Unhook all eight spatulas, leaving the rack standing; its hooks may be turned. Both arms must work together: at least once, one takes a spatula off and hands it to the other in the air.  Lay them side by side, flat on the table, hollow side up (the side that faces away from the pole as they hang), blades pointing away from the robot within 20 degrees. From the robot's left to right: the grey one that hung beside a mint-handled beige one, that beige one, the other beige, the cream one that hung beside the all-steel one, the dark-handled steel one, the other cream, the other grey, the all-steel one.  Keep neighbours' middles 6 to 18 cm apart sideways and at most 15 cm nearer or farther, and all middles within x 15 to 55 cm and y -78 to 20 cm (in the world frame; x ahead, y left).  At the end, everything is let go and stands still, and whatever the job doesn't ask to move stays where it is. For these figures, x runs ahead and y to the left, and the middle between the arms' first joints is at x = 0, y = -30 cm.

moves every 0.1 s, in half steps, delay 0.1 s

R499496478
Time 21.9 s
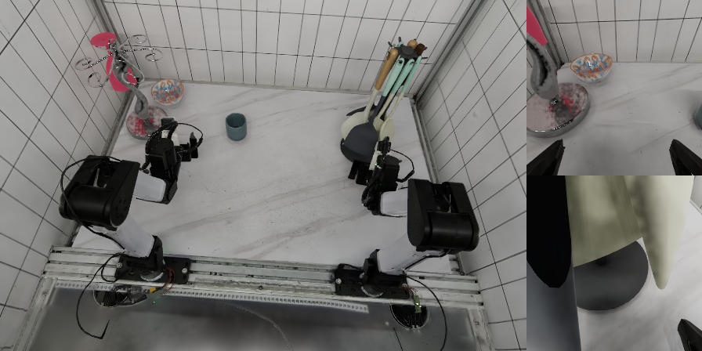C559 R597706389518550585598499479093 L437691403492526596600505507093

R497490456
R494474434504500500500
R489454429510500497500
R490460447510500497500
R489452449510502497500
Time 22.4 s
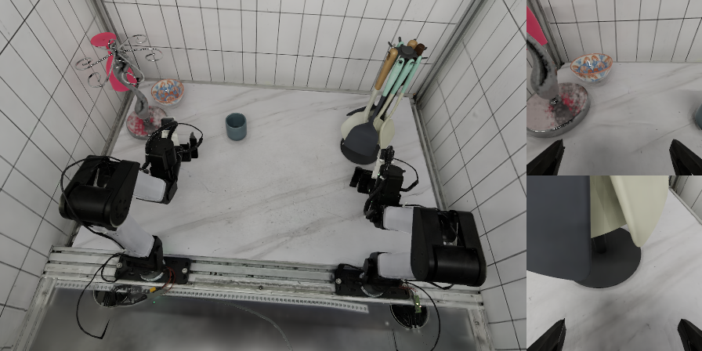C559 R595699378517546587598500480093 L437691403492526596600505507093

R488444447508504497500
R487422449514506495500
R487414457516508495500
R490424471512510495475
R493416484514512495475
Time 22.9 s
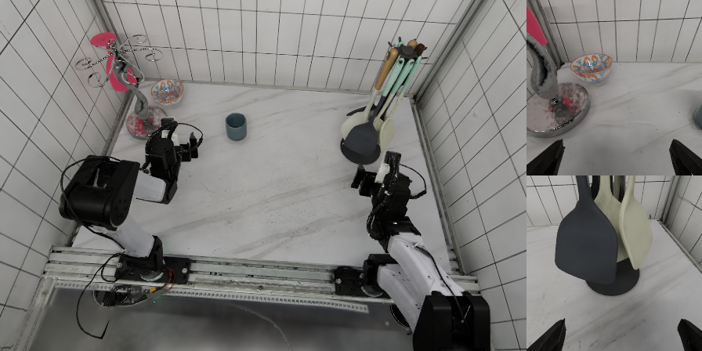C559 R590683370517532593598500483082 L437691403492526596600505507093

R498396500518514495486
R499382508524514496500
R501374516528514496500
R503372520528514496500
R506374528528514496500
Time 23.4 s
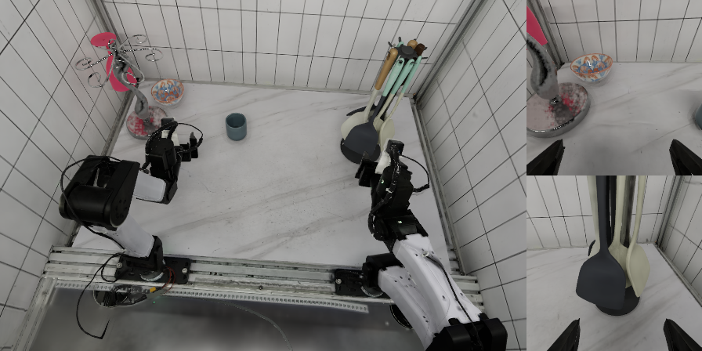C559 R586664372520520596598499480069 L437691403492526596600505507093

R506372536528512496500
R507370544528510496500
R505366548530510496500
R506364554530508496500
R510368555530508496500
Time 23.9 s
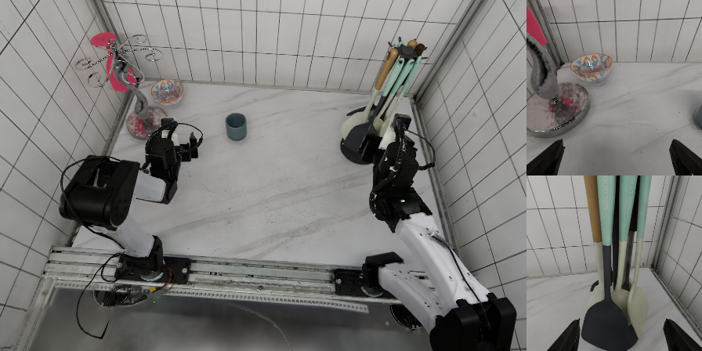C559 R586646381524510597597499476069 L437691403492526596600505507093

R510400535524506496500
R511426513520504499500
R510450499516504499500
R508458497512504499500
R506458498512502499500
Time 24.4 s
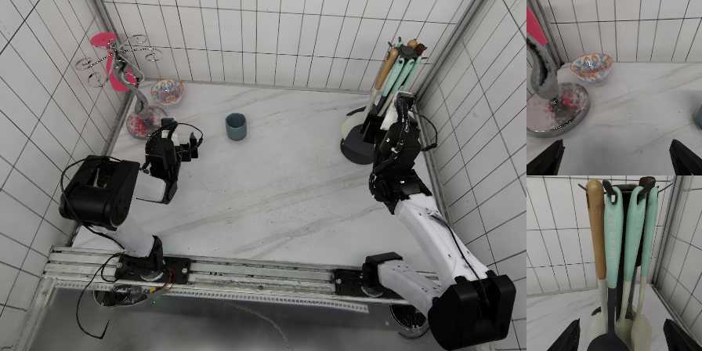C559 R586639386525506597597498475069 L437691403492526596600505507093

R506460498512502499500
R506464498512502501500
R504474498508502501500
R504484496
R504492496
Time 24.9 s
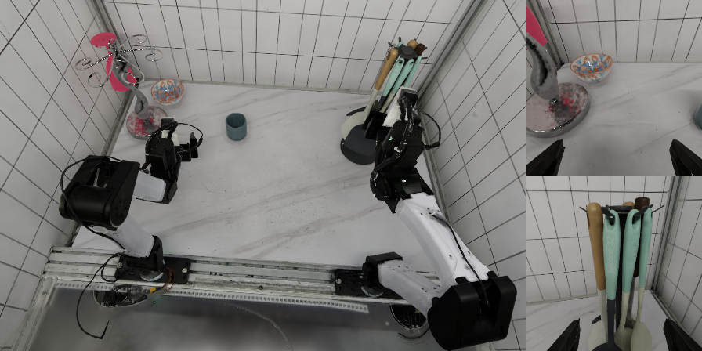C559 R586635386525501597597500475069 L437691403492526596600505507093

R504498496
R502502498
R502504500
R500504500
R500504500
R500504500
R500504500
R500504500
R500504500
R500504500
R493500515500514498465
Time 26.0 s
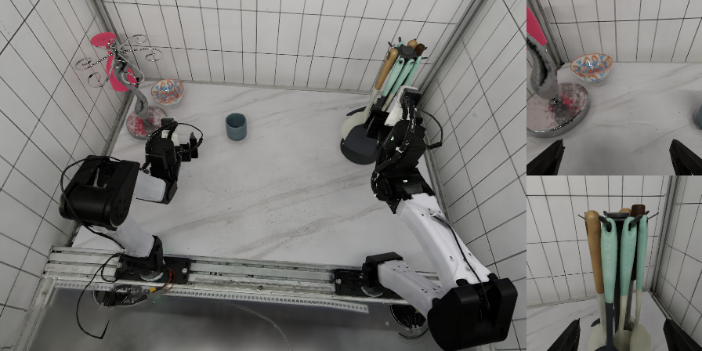C559 R586634386526500597597500474069 L437691403492526596600505507093

R486496527500530498465
R481490543500542498482
R489484549504552498500
R518484555504552498500
R536478556508546499500
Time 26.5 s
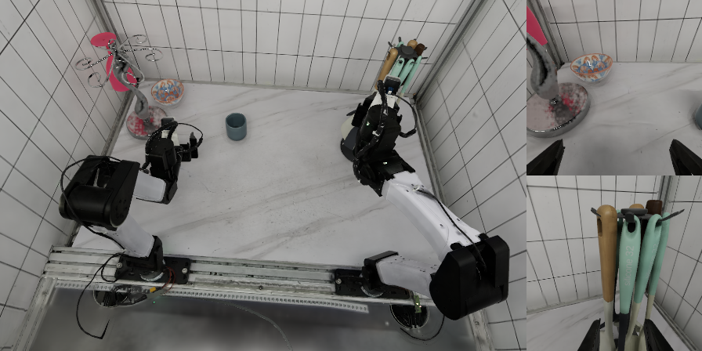C559 R581634395544502590590496456034 L437691403492526596600505507093

R543480549508532499500
R543488541506518500500
R532494530504508500500
R518498525
R503500518502488500500
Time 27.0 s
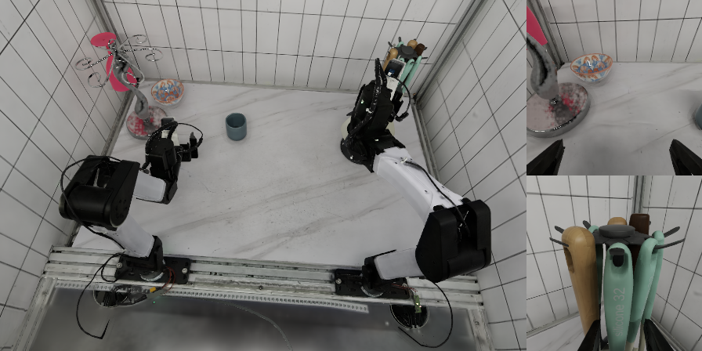C559 R589631402558500582582498442034 L437691403492526596600505507093

R499504514500476498500
R499504508500462498487
R496506502500452498487
R496508498498446498493
R492510501498444498500
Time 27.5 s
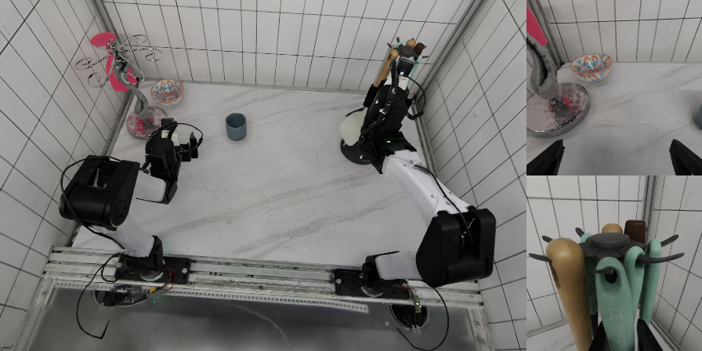C559 R593630403543498590590499457022 L437691403492526596600505507093

R484514503496440498500
R482516503496440500500
R480516503496438500500
R478520503496436500500
R476522502496434500500
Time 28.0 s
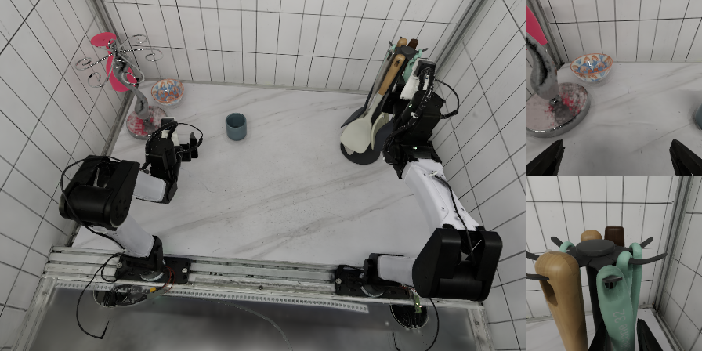C559 R597629404515498599599499485022 L437691403492526596600505507093

R474522502496434500500
R472522504494434500500
R472520508494434500500
R472512508496434500500
R474504506500434500500
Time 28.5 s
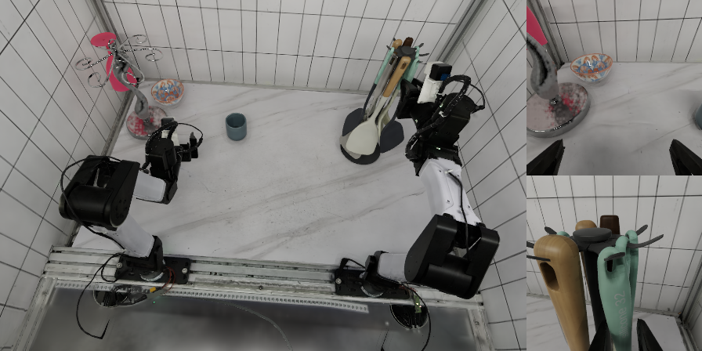C559 R599631405483501599599500517022 L437691403492526596600505507093

R476502504500438500500
R478502501502442500500
R478502499502458500500
R478502495502470500500
R480502495502482500478
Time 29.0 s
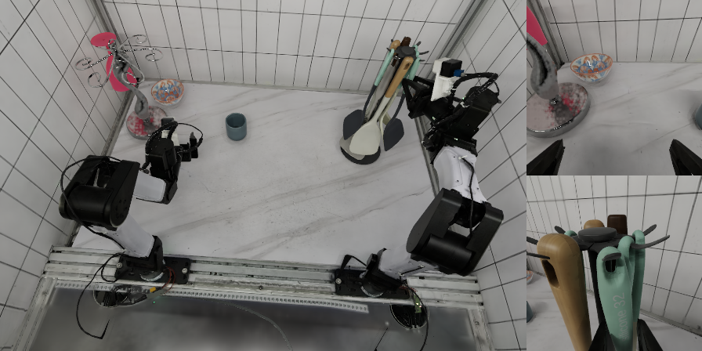C559 R599631406459501591591501541022 L437691403492527596600505507093

R486502499500488500478
R490504501500490500483
R492504503500492500483
R494504500500494500483
R495498492492496497490
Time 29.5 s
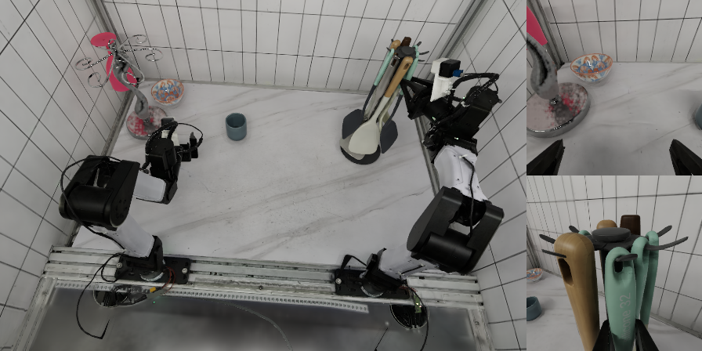C559 R598631406455500589589500545018 L437691403492527596600505507093

R497494486483498491490
R504490476475498488490
R510490465471500486490
R513496457471502488490
R513494453477502489490
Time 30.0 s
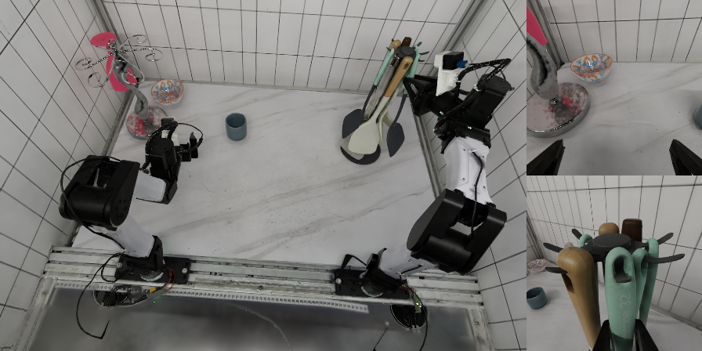C559 R599629404454514587588502547018 L437691403492527596600505507093

R507494459485502491490
R501494460491500493490
R498496464496498496490
R498492466
R498488466
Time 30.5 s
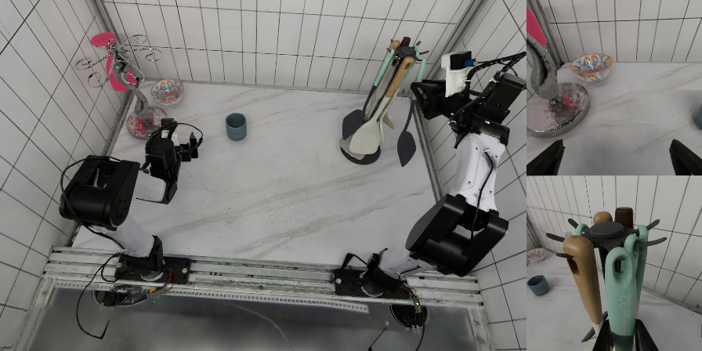C559 R602629400455521587589502545017 L437691403492527596600505507093

R498486468
R496484468
R494484472
R492484476
R491484481
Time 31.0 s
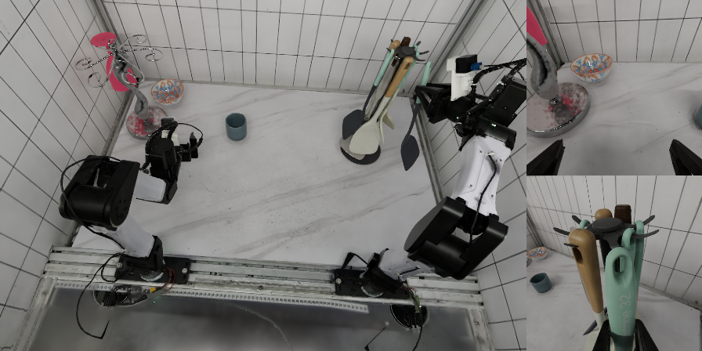C559 R603629397455521587589503546017 L437691403492527596600505507093

R491484483
R491484485
R491484485
R493486486
R495490492
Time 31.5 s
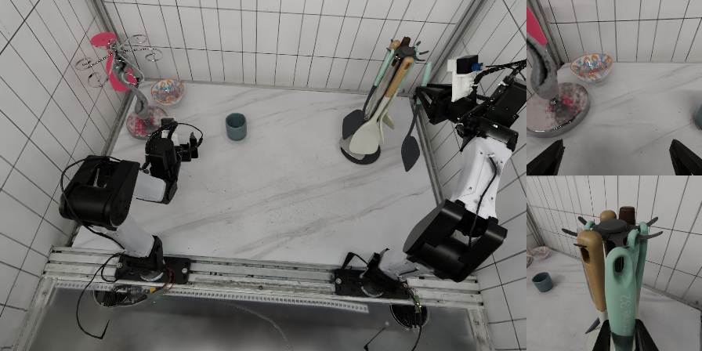C559 R602627395454521587589501546017 L437691403492527596600505507093

hold
R502504502
R502506502
R502506502
R502506502
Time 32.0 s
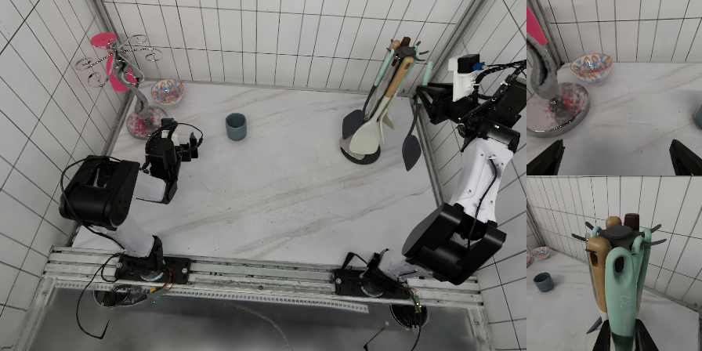C559 R602626394454520587589501546017 L437691403492527596600505507093

R502506502
R502506502
R502506502
R502506502
R502506502
R512504477503506512490 L511494487499500492500
R523504452507510522490 L520490475501500484500
R518504437510518535490 L531484458500500474500
R504488438515520541490 L541476449502500466500
R483474457517522543490 L543476449501498462500
R478470473517526543490 L541482449499496460500
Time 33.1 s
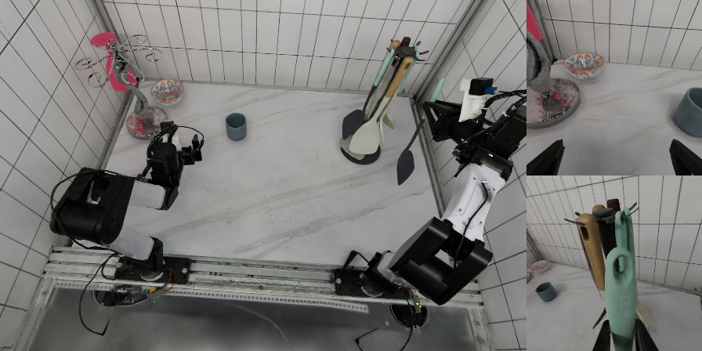C559 R606631384462510592592517536017 L443687397498525597599491505093

R475474490513532545490 L539488449495494460460
R474480502511536547490 L539492447495494458460
R473484512507542550490 L539490449495494458468
R479488517505546550490 L537492451493494458489
R480494523503550550490 L537492455493492458494
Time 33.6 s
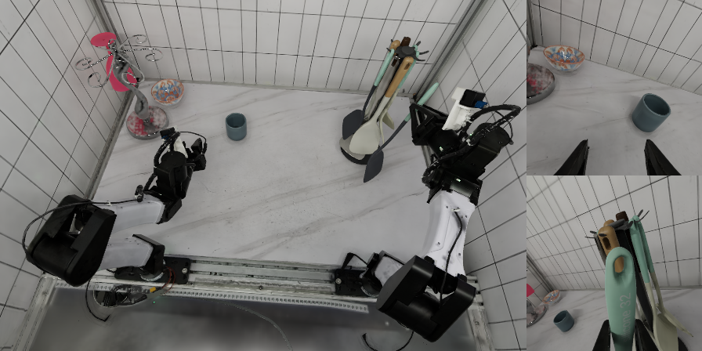C559 R595630382474499597589538524017 L454682388506523597594466502043

R484500525503554550490 L537492457493492456500
R482510525501556552490 L539490459495492456500
R484514523500558554490 L540488463495490456500
R481516519500556556490 L540480467497490456500
R481518517500556556490 L540474473499490454500
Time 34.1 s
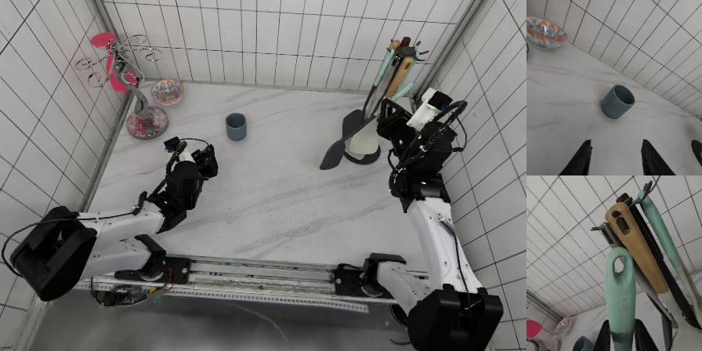C559 R580634387492499600579561506017 L465680379513523596582443503043

R479528517500552556490 L541464479501490452500
R475532514500548556490 L545456483503490450500
R473530510502544556490 L547458485503490452500
R468526506504540556490 L549462487501490452500
R464522506506536556490 L551460491503490452500
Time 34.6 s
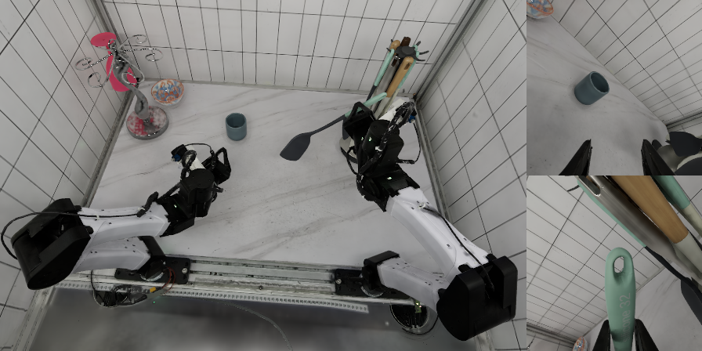C559 R566645390509508599560579488017 L475676374518520596564423504043

R458516507508532556490 L552454493503490448500
R454508507510530557490 L554452496505492448500
R450504505510528557490 L554452496505492448500
R448506505510524557490 L556454500505492448500
R446514504510522555490 L558454500505494448500
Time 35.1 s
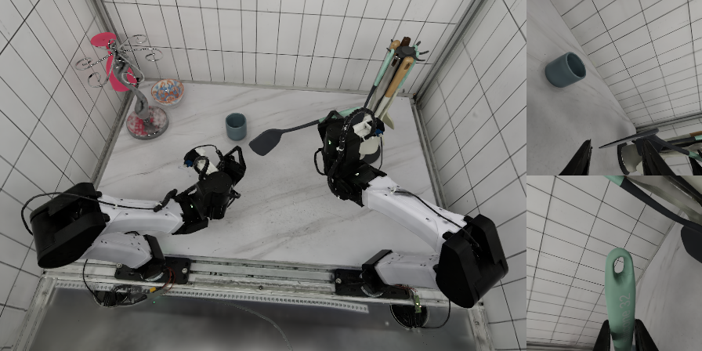C559 R552654391515516598536591480017 L487671373521514597541409504043

R470508502509520542490 L538460503503494460500
R472510502507518538490 L534462504503496462500
R474504502506516536490 L534464504504496466500
R468504502506516536490 L540468503502496468500
R476502500506512526490 L530474502502498476500
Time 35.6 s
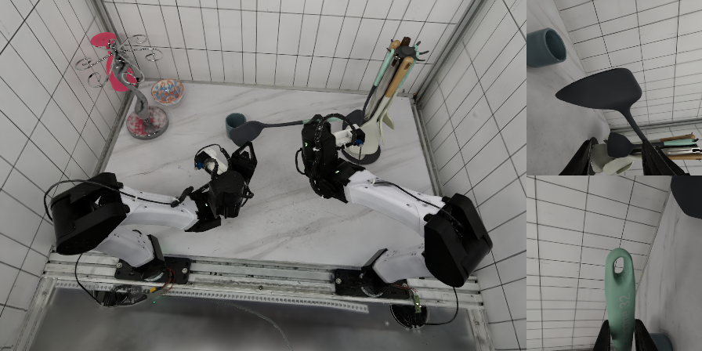C559 R542660391516519597516596478017 L495667373522508597521402504043

R482504499505512522490 L524476502503498478500
R488502501505512520490 L520478503503498480500
R484500501505512520490 L524480502501498482500
R484498501505510518490 L524480500501498484500
R488496501505510516490 L520480501501500486500
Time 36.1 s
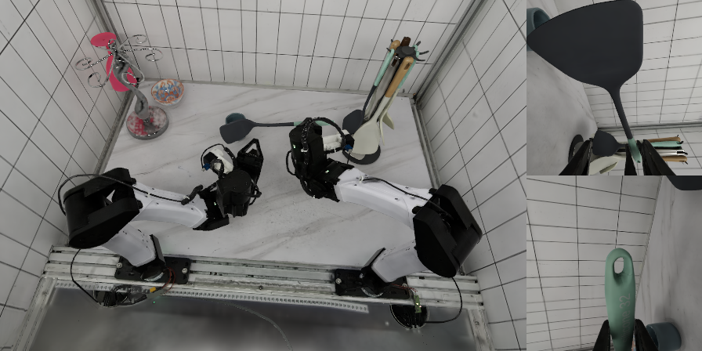C559 R538663392515521597507597477017 L499665374522505597510401503043

R490496501505510516490 L518484501501500488500
R490498499505510514490 L518486501501500488500
R488500499505510514490 L522486501501500488500
R494496498505510512490 L518488501501500490500
R498492500505510510490 L512488499502500494500
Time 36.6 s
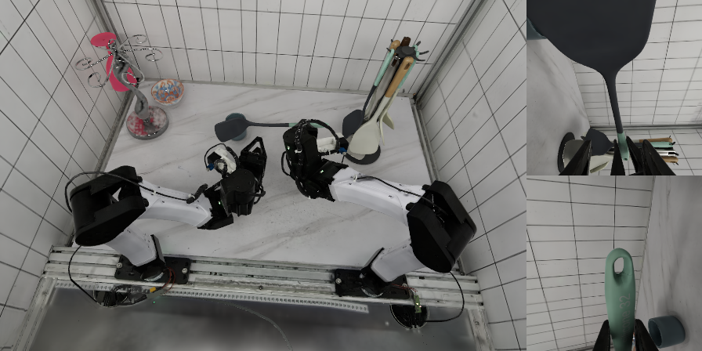C559 R535665392514523596502597477017 L501664375522504597505400503043

R504486500505510508490 L508488499
R504486500504510506490 L508490499
R504488500504510504490 L508490499
R504490500504510504490 L508490499
R504492500504508504490 L506494498
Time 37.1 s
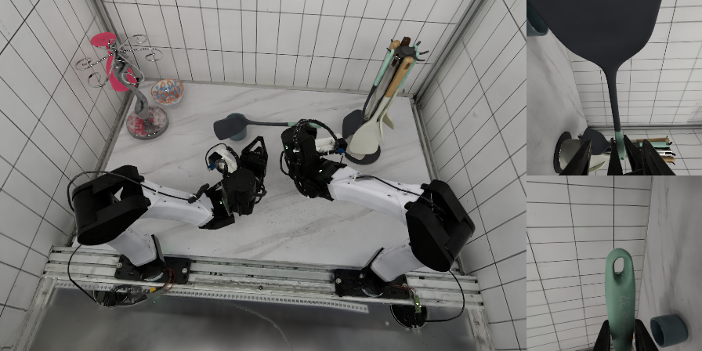C559 R535664392516522596499597478017 L502663375522503597503400502043

R504496500504506502490 L504498498
hold
hold
hold
R496496500
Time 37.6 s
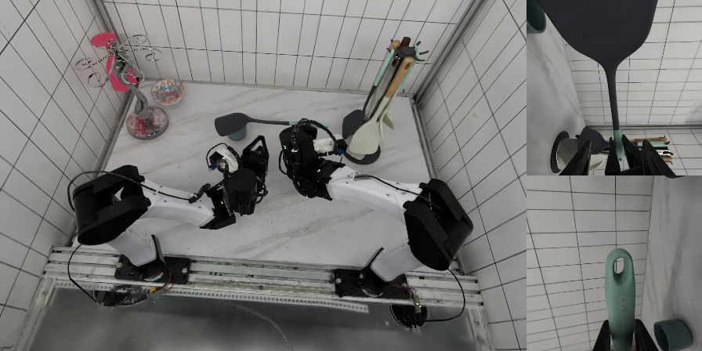C559 R535664392519521596498598479017 L502662374522502597502400502043

hold
hold
hold
hold
hold
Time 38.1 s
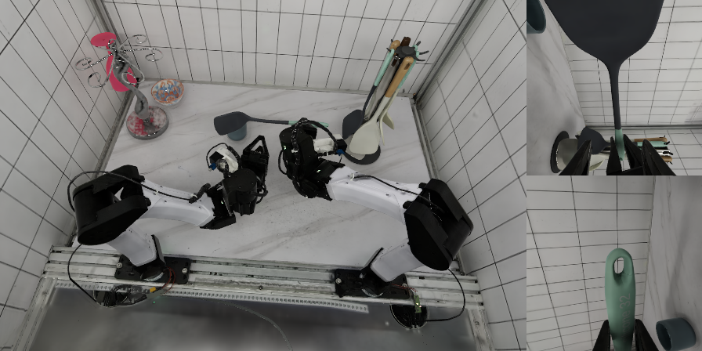C559 R535663392518520596497598480017 L502662374522502597502400502043

hold
L511500519
L523498539
L532498556
L530498566
L525500569
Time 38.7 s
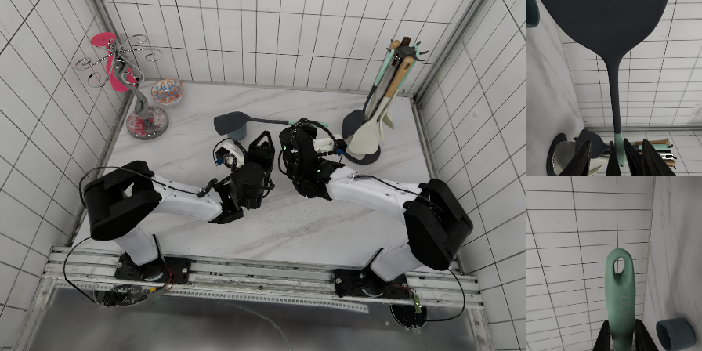C559 R535663392518520596497598480017 L507662381521503598503400502043

L525500569
L520502565
L516504559
L511504543
L508504530
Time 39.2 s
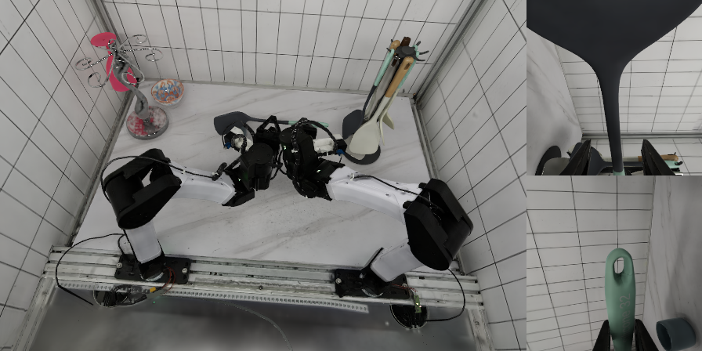C559 R535663392518520596497598480017 L510662393520503598503400502043

L505502516
L503502510
L499502508
L497502508
L497502508500500498460
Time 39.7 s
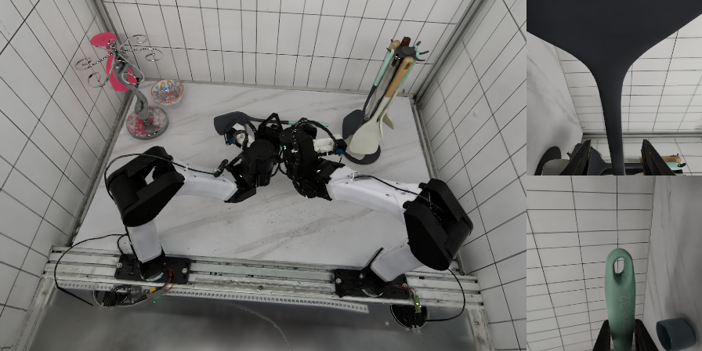C559 R535663392518520596497598480017 L511662394522503597503400502043

L497502508500500498460
L497502508500500498479
L498508506498500504491
L498506504498500504491
L498506504498500504491
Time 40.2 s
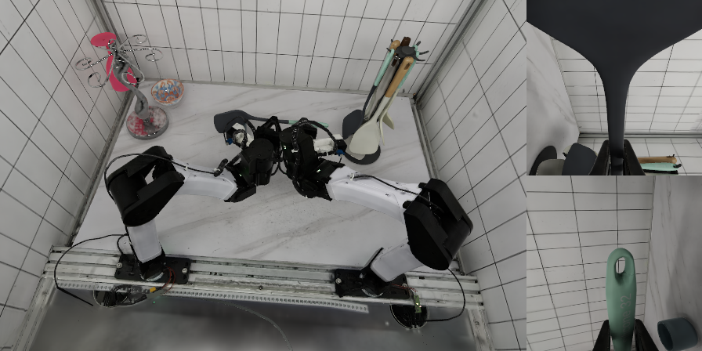C559 R535663392518520596496598480017 L511661394523502597500400502010

R500502498498498498533 L496506504
R500502498498498498533 L496506502
R500502498498498498527 L496504502
L504492494
L505484492504500496491
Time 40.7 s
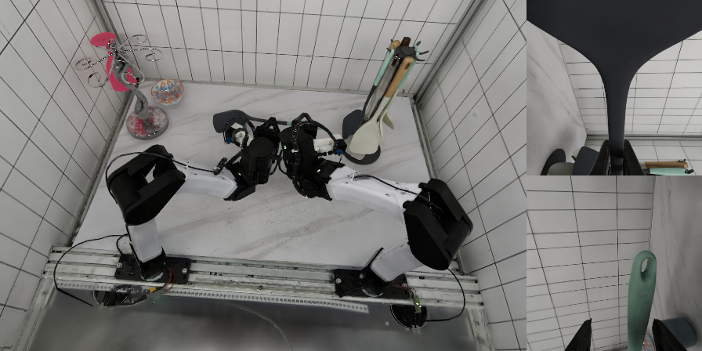C559 R535663392518520596497598480049 L510664396521506598504400505010

L505482492504500496491
L502482496504500496491
R502492476500500496500 L502484496504500494491
R503484454500500494500 L502484496504500494491
R518474437501498484500 L487488509502502498491
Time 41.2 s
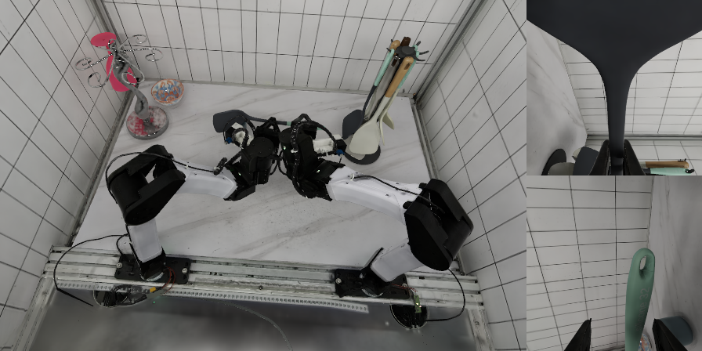C559 R533663389515521597498598479049 L511664396522505597504400504010

R543472431500502472500 L470496524498504502491
R568480443497504458500 L442504526491510509491
R579484455497504448500 L419514523485514515491
R582488468496502440500 L406524506479520519491
R583490476496500436500 L415536492478524524491
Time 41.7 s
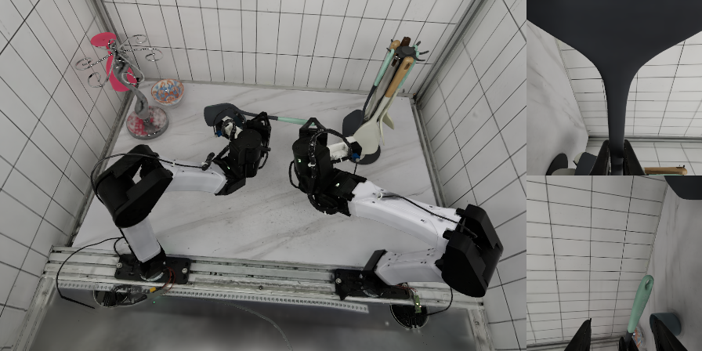C559 R541653378515516598516597482049 L500662400524509597507401507010

R585488488496500436500 L422550477474528528491
R580488493494498438500 L426558471470530530491
R574486497494494438500 L425560465470530530491
R568488501494492438500 L425560461468528530491
R564494504492490438486 L427562457468528530491
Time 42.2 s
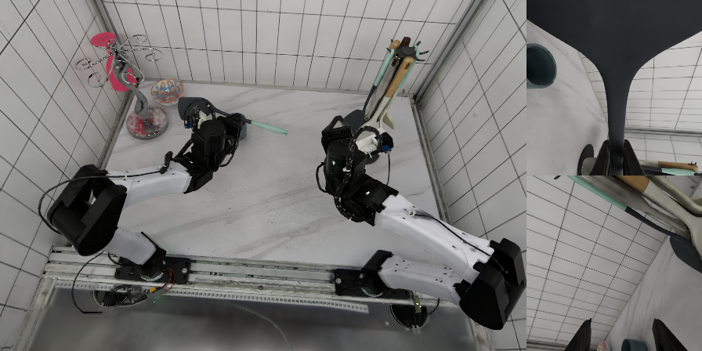C559 R559646376520510597548586481049 L482665398534524591521404518010

R561494508492488438486 L427566453468530530491
R555494510494486438492 L424568449466530530491
R553494512494486438500 L426570445466530528491
R547496515494484440500 L430568443466530528491
R543492519494484442500 L432568438466532528491
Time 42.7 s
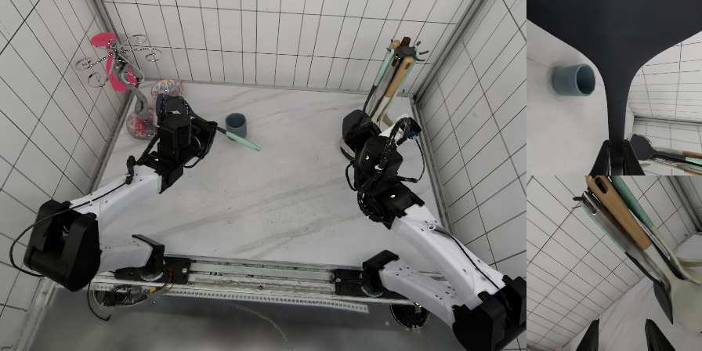C559 R574641378521506598575563480036 L465669393539542582538412527010

R540492523496484442500 L432566436466532526491
R536492526496482444500 L432558436466532524491
R532488530498482444500 L434546438470532524491
R528486534500482446500 L436532440473534522491
R523484543500480446500 L438530440473534522491
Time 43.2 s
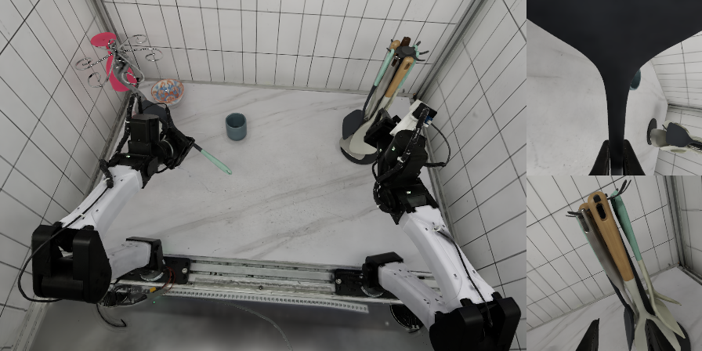C559 R586639382518504598592533481036 L449678386540563567555425537010

R523476547504480446500 L438532438473534522491
R519470551506482445500 L438540438469534520491
R518460553510482445500 L438546438467534520491
R505458538513484461500 L436546438467534520491
R499462522514488475500 L438542438467536520491
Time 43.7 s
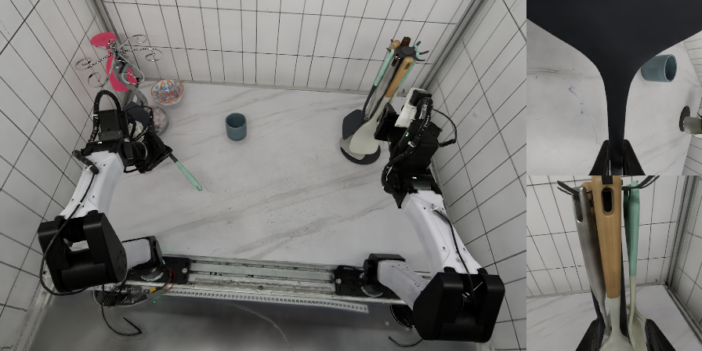C559 R592640392512506599599502488036 L432682379537578551571441538010

R495464508515492489500 L438540438467536518491
R498468504514496495500 L436538438467534518491
R502472504512500499500 L434542438465534520491
R504476504510500499500 L432542438465532522491
R504480504508500499500 L430544441464532524491
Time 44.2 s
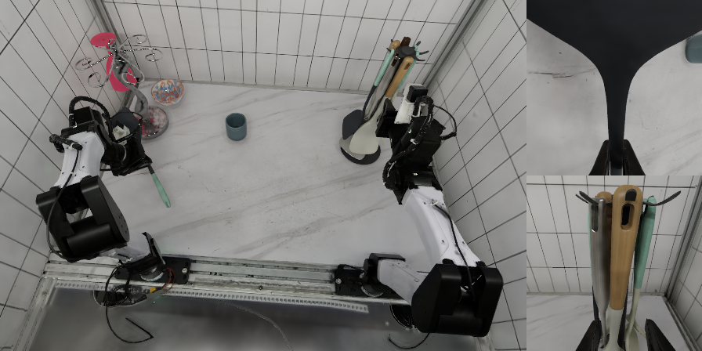C559 R591637392508501600600497492036 L417688374531589532585459532010

R504486504 L428544441462530525491
R500494502 L426544445460530525491
L426544447460530525491
L451532453467522516491
L457530455467520516491
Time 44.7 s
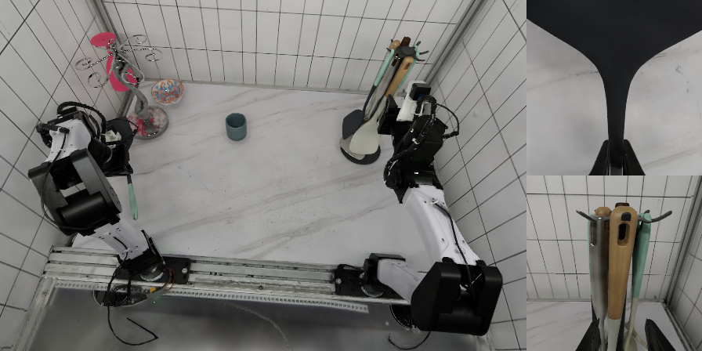C559 R591635393508498600600497492036 L402695370517598512596481520010

L461528459469518514491
L459530461469516514491
L471526462472510508491
L476522464474508508491
L478518469476506506491
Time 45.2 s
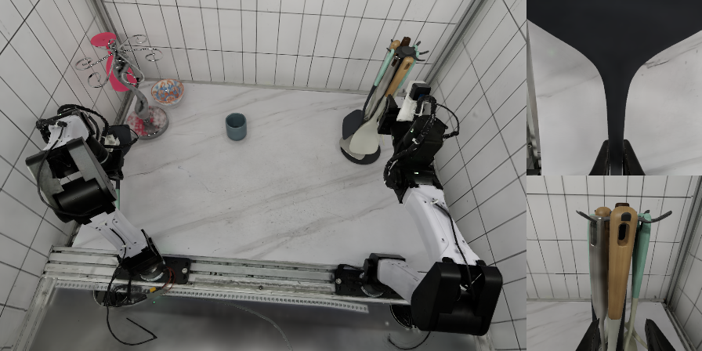C559 R591635393508498600600497492036 L395700369507600500599493510010

L480518473478504505491
L484518473478504503491
L488516473480502503491
L488514475480502503491
L490516475480502503491
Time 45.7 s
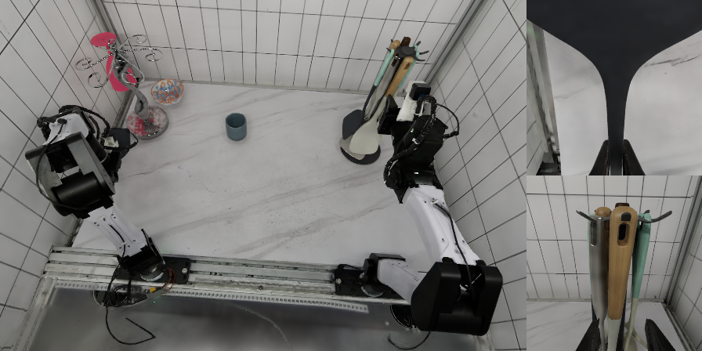C559 R591635393508498600600497492036 L391702368500600494600500506010

L492514476482502501491
L498512474484500499491
L502508476486498497491
L506506476488498495491
L508506475487496493491
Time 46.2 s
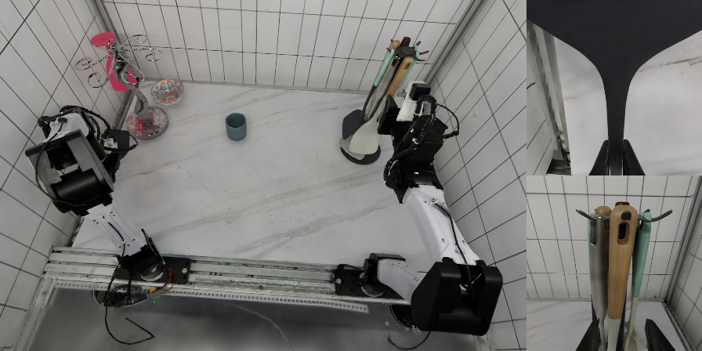C559 R591635393508499600600497492036 L389703368497600492600504504010

L508508475487496493491
L510508475487496493491
L511506477487496493491
L509502479490496495491
L505500486494498496491
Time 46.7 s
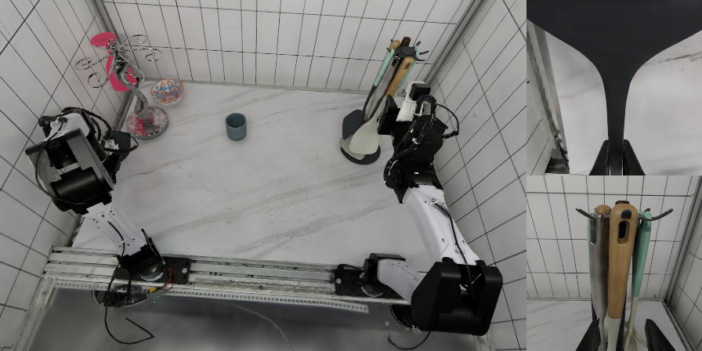C559 R591635393508499600600497492036 L390704367499599488600501503010

L503500492
L500500496
hold
hold
hold
